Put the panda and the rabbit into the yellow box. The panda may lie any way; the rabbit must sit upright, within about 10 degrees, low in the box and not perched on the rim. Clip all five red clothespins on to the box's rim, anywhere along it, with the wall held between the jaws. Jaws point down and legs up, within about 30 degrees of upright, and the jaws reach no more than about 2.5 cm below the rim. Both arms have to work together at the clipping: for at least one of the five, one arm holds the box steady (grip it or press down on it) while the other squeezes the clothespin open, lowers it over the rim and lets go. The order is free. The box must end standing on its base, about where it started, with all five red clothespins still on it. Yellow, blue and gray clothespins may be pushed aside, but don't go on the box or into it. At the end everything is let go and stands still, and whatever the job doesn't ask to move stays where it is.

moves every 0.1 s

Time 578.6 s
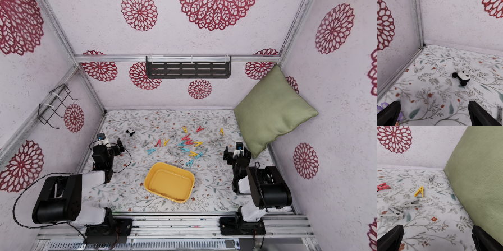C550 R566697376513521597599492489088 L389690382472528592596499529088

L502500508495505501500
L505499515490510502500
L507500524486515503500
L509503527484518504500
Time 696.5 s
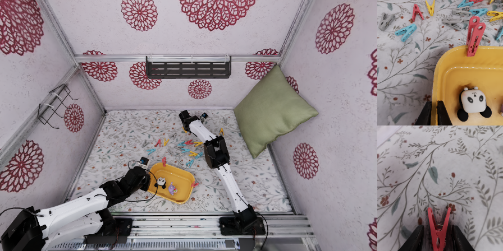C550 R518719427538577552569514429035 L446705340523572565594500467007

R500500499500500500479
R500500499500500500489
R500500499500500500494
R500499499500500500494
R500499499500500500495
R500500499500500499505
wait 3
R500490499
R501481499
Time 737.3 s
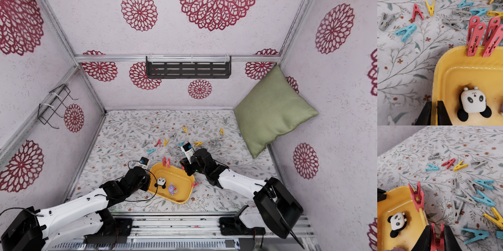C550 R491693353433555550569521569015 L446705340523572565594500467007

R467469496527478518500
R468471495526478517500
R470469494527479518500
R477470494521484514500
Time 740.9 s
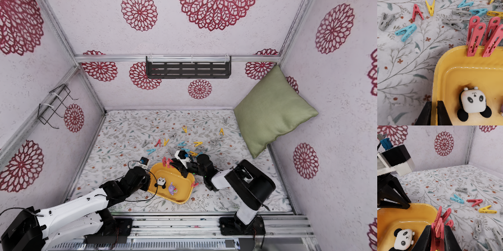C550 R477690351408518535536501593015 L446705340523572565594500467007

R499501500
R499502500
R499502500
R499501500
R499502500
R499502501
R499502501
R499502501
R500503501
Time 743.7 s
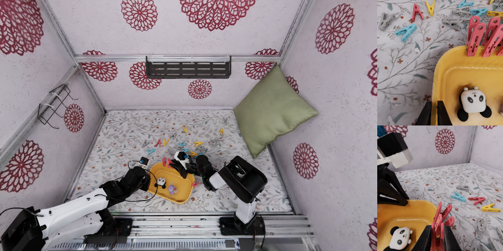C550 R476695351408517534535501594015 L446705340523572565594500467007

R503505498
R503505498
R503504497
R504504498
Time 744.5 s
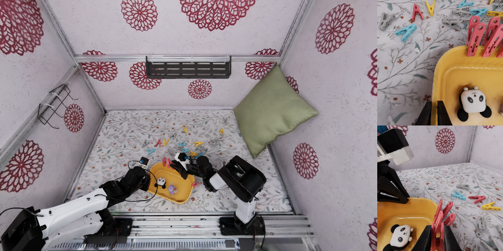C550 R477696351408517534535501594015 L446705340523572565594500467007

hold
R500501500500500500540
R500501500500500500540
R500500499500500500523
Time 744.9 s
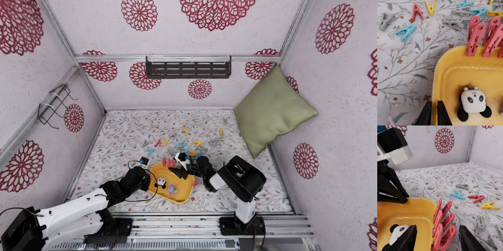C550 R477696351408517535536501593054 L446705340523572565594500467007

hold
hold
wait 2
R505486498
R511473495
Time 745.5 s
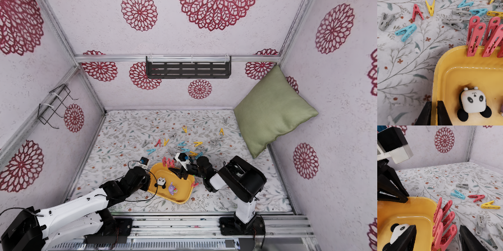C550 R478695351408518535536501593055 L446705340523572565594500467007

R503470504495503499500
R491475514490506498500
R481495522482510495500
R479508525476513493500
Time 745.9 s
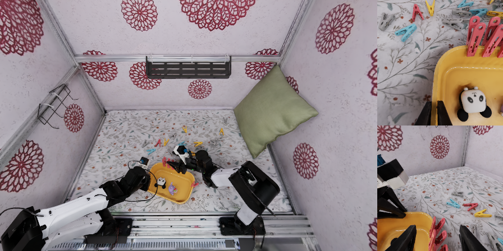C550 R475685355410519539541505591055 L446705340523572565594500467007

R481515523474515492500
R484520524473517492500
R486523524473518491500
R486522523474519491500
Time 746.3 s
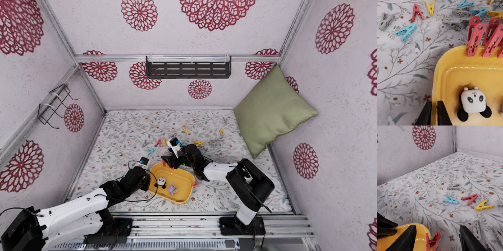C550 R469688362417533546553521582055 L446705340523572565594500467007

R486520523476520491494
R487519522477521491494
R489520521478522491495
R490520520479522491500
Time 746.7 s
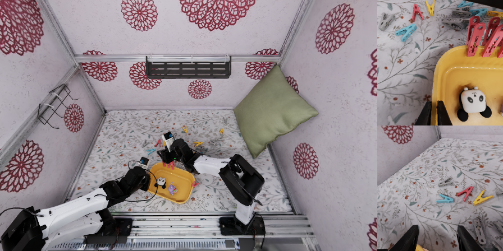C550 R463691369429548552569531566049 L446705340523572565594500467007

R491521520480523490500
R492521519481523489500
R492520518483524489494
R494521517484525488494
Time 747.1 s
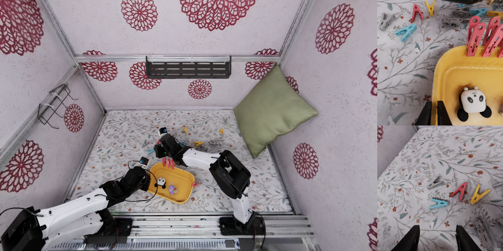C550 R457695376444561556582534546044 L446705340523572565594500467007

R496522517486526488494
R497522516487526487500
R500523516489527486500
R501523515490527485500
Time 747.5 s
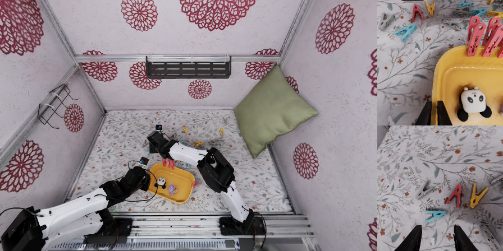C550 R451700383463571560593529523040 L446705340523572565594500467007

R504523513492527484500
R507523510494525484500
R512521505495521486500
R517520501497517487500
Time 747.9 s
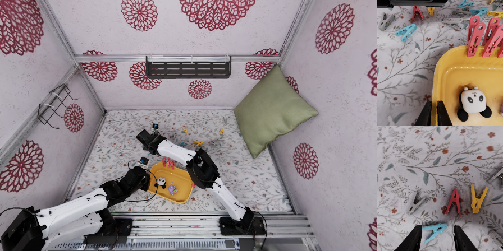C550 R447704388480575563597522504040 L446705340523572565594500467007

R518517499498513489500
R515513500499510491500
R511511500500509493500
R508509501500508493500
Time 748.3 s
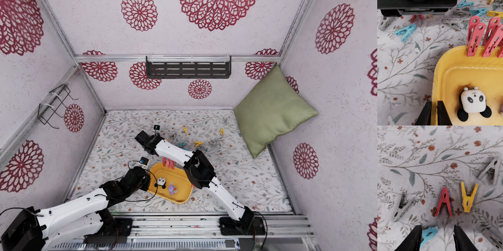C550 R450709389491577563599516495040 L446705340523572565594500467007

R508510501501507493500
R507510500501507494500
R509508498500505494500
R507504498500504495500
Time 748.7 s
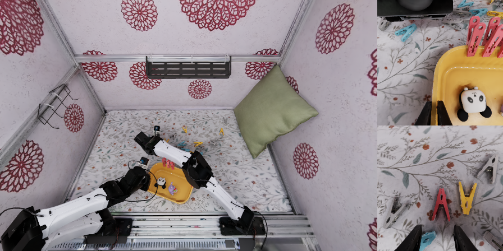C550 R451712390496577563599513491040 L446705340523572565594500467007

R506501497500503496500
R505500498501503496500
R505501497500503496500
R505501497500503497500
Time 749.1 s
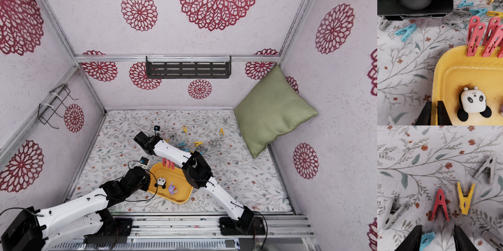C550 R451711390497577564599512490040 L446705340523572565594500467007

R504502497500502497500
R504503498
R502502499
hold
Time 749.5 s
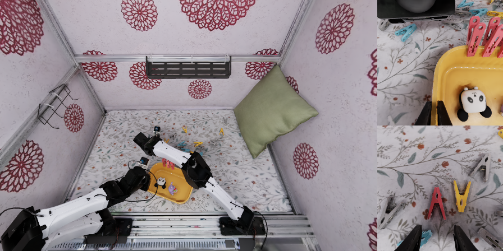C550 R452712389500577563599509488040 L446705340523572565594500467007

hold
hold
R499498501
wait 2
R497504504
R496508507
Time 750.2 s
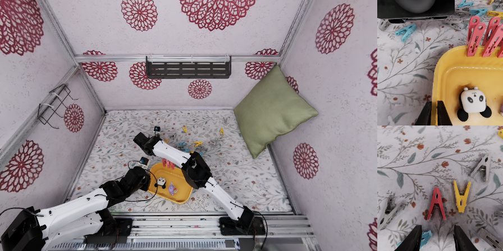C550 R452712390501577564599509488040 L446705340523572565594500467007

R496509506
R500513506
R501512506
R500510507
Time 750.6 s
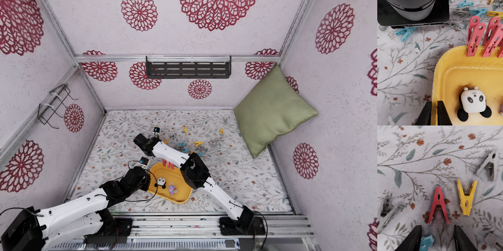C550 R451716390501577563599509488040 L446705340523572565594500467007

R499506506
R499506507
R499506508
R500507509
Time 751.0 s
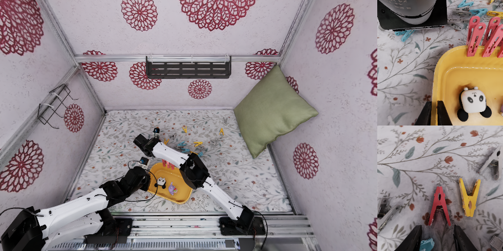C550 R451717391501577563599509488040 L446705340523572565594500467007

R501508509
R501507509
R501504508
R501503507
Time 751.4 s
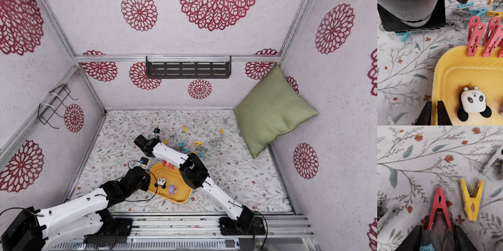C550 R451719392501577563599509487040 L446705340523572565594500467007

R501501506
R501500506
R501500506
R501501505
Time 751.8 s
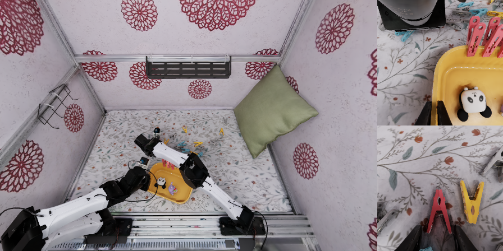C550 R451719393501577564599509488040 L446705340523572565594500467007

R500501503
R499502501
R498502499
R498502498
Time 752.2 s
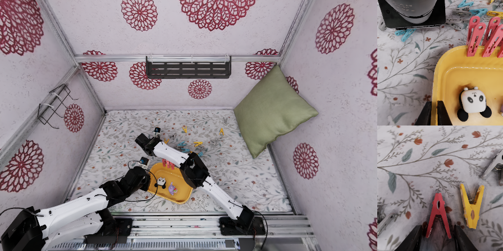C550 R451719394500577564599510488040 L446705340523572565594500467007

hold
hold
hold
R500500499500499500470
R500500499500499500470
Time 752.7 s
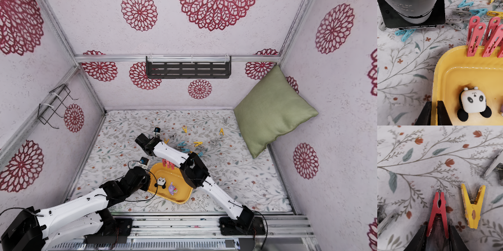C550 R451719394500577564599510488021 L446705340523572565594500467007

R500500499500500500484
R501500498500500499495
R502500498499500499495
R502500498499500499495
R502500499499500499505
R502500498
R502500498
R502500498
R502501498
R502500498
R502501498
R502501499
R502501498
R502500498
R502501499
R501500499
R501491499
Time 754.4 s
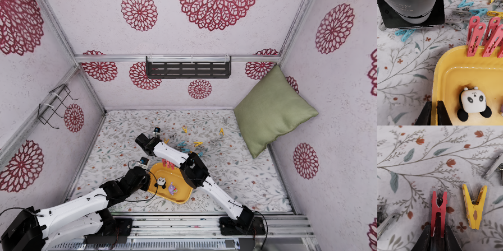C550 R451719394499577564599510489015 L446705340523572565594500467007

R501482499
R505460494
R508438490
R512421484504499503500
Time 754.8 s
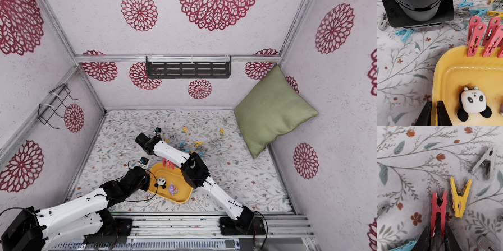C550 R455716390505581559599503489015 L446705340523572565594500467007

R507426489506499505500
R510425485506498505500
R511435479506494502500
R520444468503491497500
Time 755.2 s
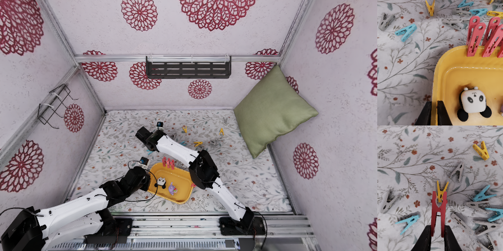C550 R462697383504580559600502491015 L446705340523572565594500467007

R520447467503488495500
R515448471504487496500
R512457477504487496500
R513468476503485493500
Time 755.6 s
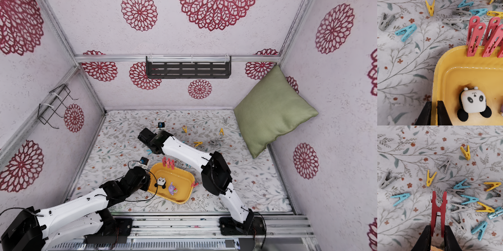C550 R470685371503581558600493504015 L446705340523572565594500467007

R515475474502482490500
R515477473502480489500
R513475475502478489500
R510475478502478490500
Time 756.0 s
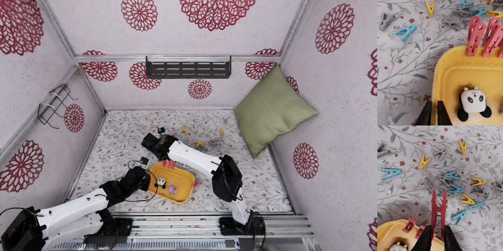C550 R477682361505583556595478524015 L446705340523572565594500467007

R509478479502478489500
R509481480501478488500
R508483481501478488500
R508484483501478488500
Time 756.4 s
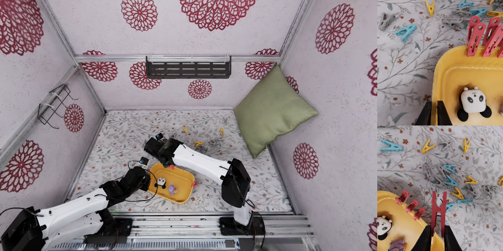C550 R483680354506584554583465544015 L446705340523572565594500467007

R508484483501478488500
R507484484501477488500
R506484484501477488500
R506486485501478487500
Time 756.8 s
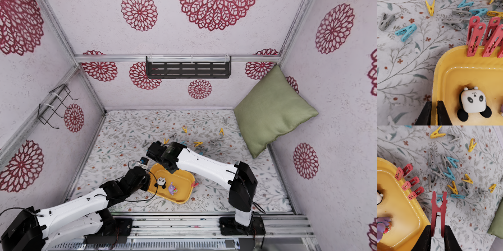C550 R487679347508585552564455562015 L446705340523572565594500467007

R506486485500478487500
R506487486500478487500
R507488487501478487500
R507488487501478487500
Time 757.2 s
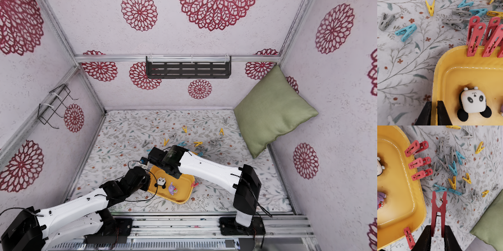C550 R491678341511586550541450576015 L446705340523572565594500467007

R506488488501478487500
R506488490501478487500
R506489490502478487500
R506489491502478486500
